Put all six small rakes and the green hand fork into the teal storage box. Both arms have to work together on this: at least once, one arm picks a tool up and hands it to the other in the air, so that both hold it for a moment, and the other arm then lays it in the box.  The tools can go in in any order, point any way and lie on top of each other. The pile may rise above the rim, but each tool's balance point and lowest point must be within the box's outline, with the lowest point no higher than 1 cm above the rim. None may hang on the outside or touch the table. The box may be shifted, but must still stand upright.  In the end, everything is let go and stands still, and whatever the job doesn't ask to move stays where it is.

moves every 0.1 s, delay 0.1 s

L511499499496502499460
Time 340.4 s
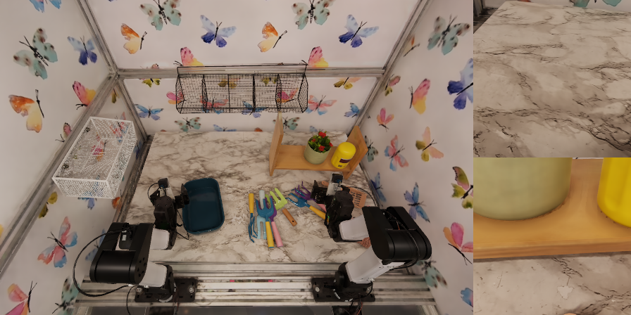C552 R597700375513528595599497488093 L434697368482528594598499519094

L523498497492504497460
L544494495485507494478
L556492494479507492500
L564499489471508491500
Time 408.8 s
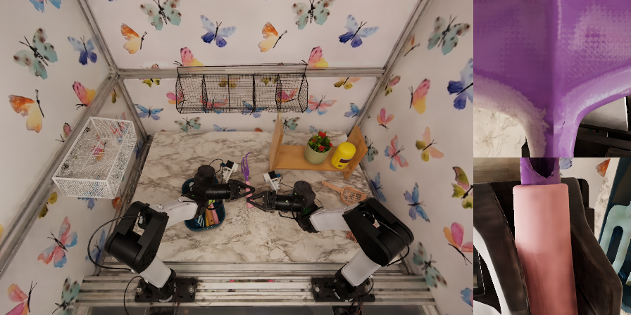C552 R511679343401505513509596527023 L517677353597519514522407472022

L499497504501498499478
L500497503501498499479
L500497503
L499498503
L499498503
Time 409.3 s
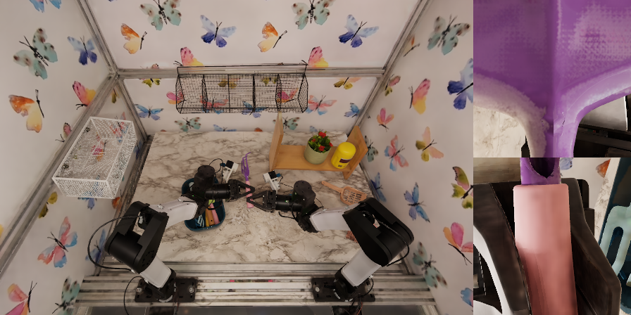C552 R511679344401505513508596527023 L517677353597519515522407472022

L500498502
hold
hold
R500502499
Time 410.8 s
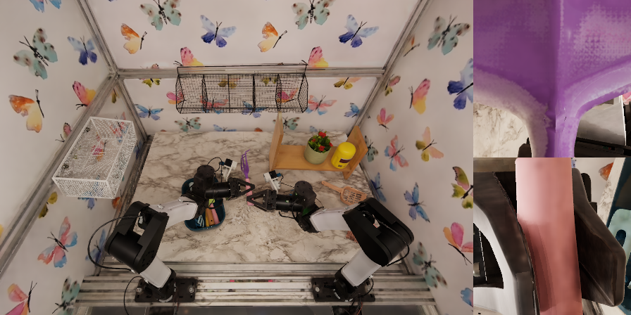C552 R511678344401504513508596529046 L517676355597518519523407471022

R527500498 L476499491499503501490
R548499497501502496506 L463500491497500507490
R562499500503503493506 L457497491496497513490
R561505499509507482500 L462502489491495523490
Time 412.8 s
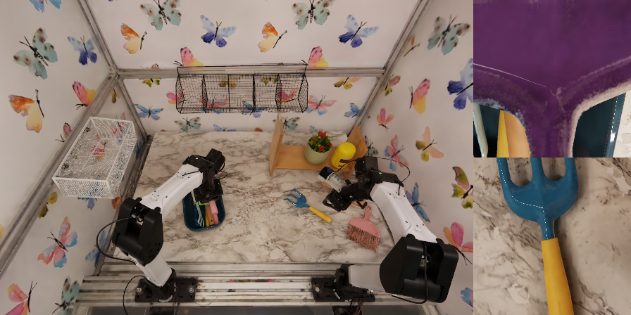C552 R591690348474594524570501571051 L476697351503600507596495528022

R518506485491492490500 L493533498498498505490
R510504487492496495500 L495529499499498505490
R507502489493498498500 L495525498499498504490
R505502490493499499500 L494516497499498504490
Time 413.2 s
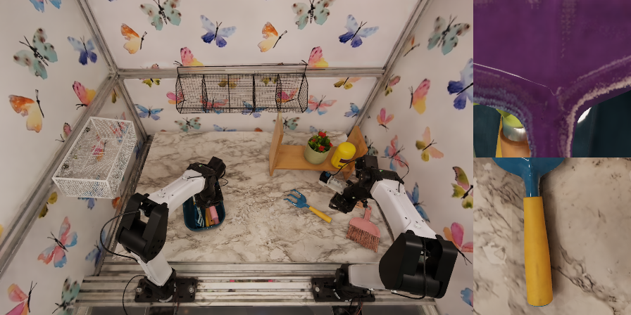C552 R594691347481596520566497575051 L476706351502600507596496529022

R504502491493500500500 L494509496498498504490
R502502492494500500500 L493504495497498505490
R501501493496500500500 L492504493496499505490
R500500495 L491504492496499505490
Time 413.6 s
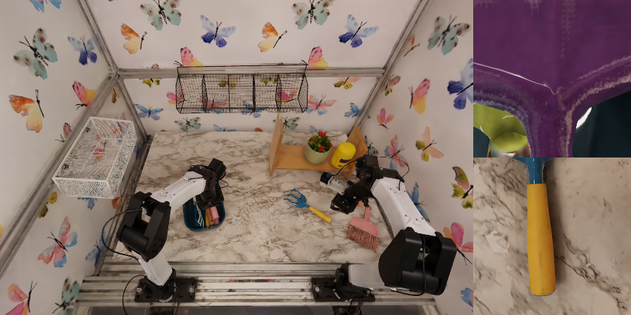C552 R595692345481597516565500576051 L477708352503600509595495529022

R500500498 L491503492496499505490
L492502493497499505490
L494502493497499504490
L496501494497499503490
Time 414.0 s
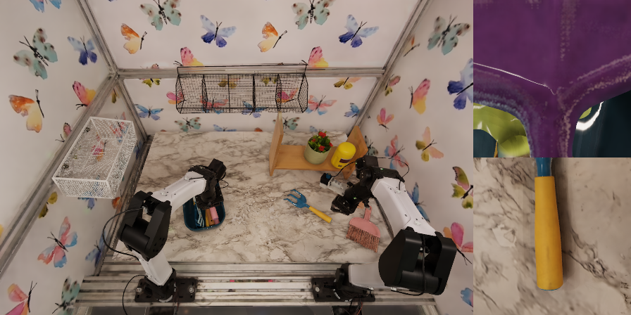C552 R595692344481597514565501576051 L475708352500600508595498530022

L498500496
L499500498
hold
L501498501
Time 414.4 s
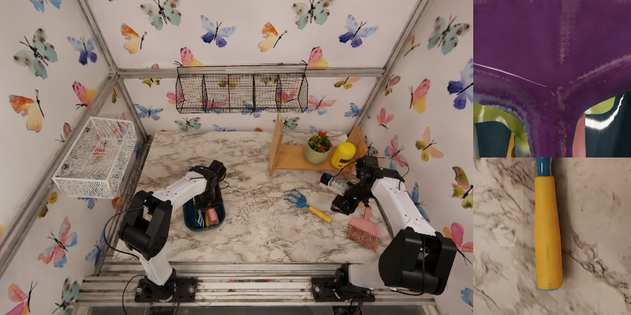C552 R595692344481597514565501576051 L474709350498600505595500531022

L502498502
L502498502
L502498502
L501499502
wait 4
R494509503 L501499501501500499514
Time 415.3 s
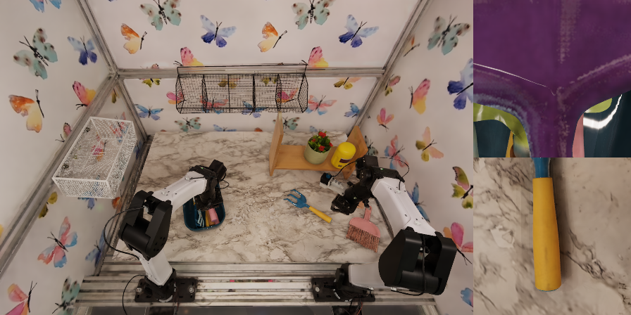C552 R595692344481597515565501576051 L475709351498600505595500531022

R489520507500499500500 L501499501501500499513
R481538511499498500500 L500487501501500499512
R474554513498496500500 L500474500
R478556513 L492453496500500500526
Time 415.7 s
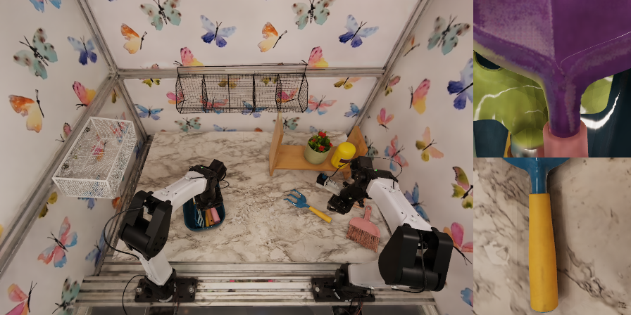C552 R591700347481597514563502578052 L475707352498600506595500531034

R484551513 L483437490500500500526
R492540512503502500500 L457448480505502502514
R494533510503501500500 L433467471510504505500
R496527507 L416490465511505508500
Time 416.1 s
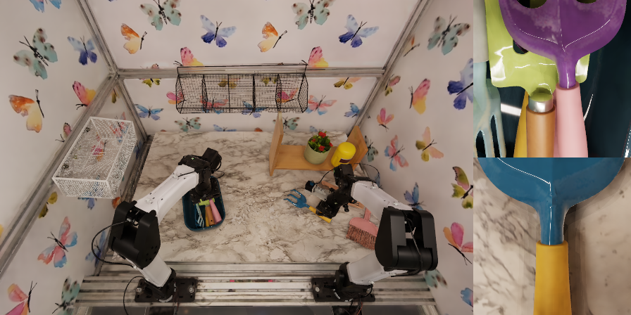C552 R588714350481597513562502578052 L467690350500599515595495532059

R495523504 L415501469512507509500
R495517500 L421504478514509508500
R495511498 L425504483516511507500
R496508496 L441502489515512506500
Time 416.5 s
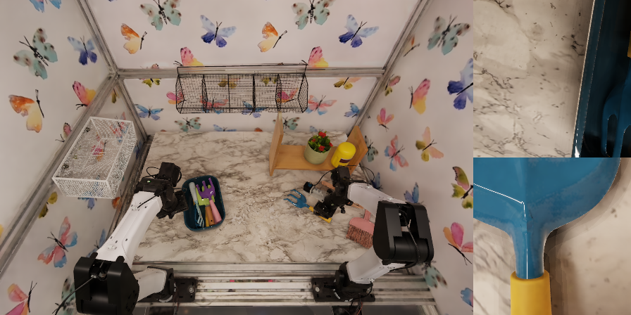C552 R588718352481597516562499578052 L437690338492596526594499534059

R496507494 L457501494513514505500
R496508493497500500500 L481501502509514503500
R496508492497500500500 L496502506506512501500
R496507493497500500500 L503501507504509500500
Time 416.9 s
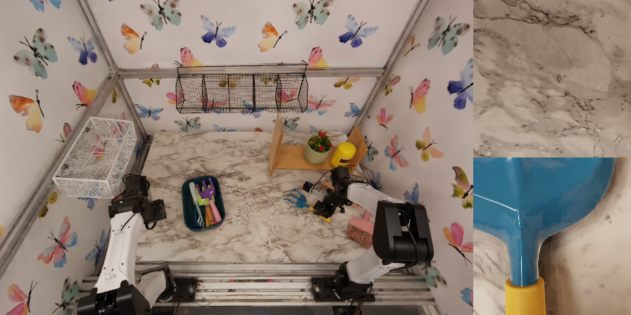C552 R587719352481597516562499578052 L426690336489593534596501528059

R498505495 L504502505503506499500
R500502498 L503502504503505499500
L503502503503504499500
L502502502502502499500
